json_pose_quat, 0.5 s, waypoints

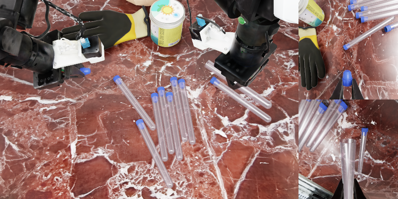R 265 -160 121, 0 0 -100, 74 -67 0, 14. L 308 154 96, 28 -51 -81, -96 -8 -27, 14. Camera -121 11 708, 51 -1 -86, 0 -100 0
{"right": {"position": [0.265, -0.160, 0.121], "rotation": [0.002, 0.914, 0.407, 0.002], "gripper": 0.014}, "left": {"position": [0.308, 0.154, 0.096], "rotation": [0.088, 0.675, -0.671, 0.293], "gripper": 0.014}}

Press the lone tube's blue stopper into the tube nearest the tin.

{"right": {"gripper": 0.000}, "left": {"position": [0.336, 0.087, 0.124], "rotation": [0.005, 0.516, -0.719, 0.465], "gripper": 0.000}}
